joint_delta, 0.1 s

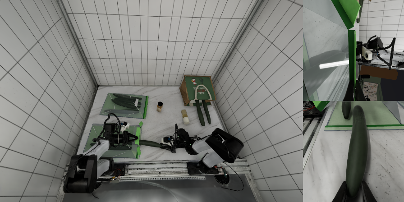R joints 40 89 9 42 -39 -25, 144 -44 15, 5 87 -49, 100 -7 -1, 23. L joints -2 64 14 -5 74 -34, 170 135 101, 11 -97 -23, -1 -23 97, 1. Camera -137 67 909, 61 -4 -79, -2 -100 3

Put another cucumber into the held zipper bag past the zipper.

R515522507561521530495 L500500500500500500499
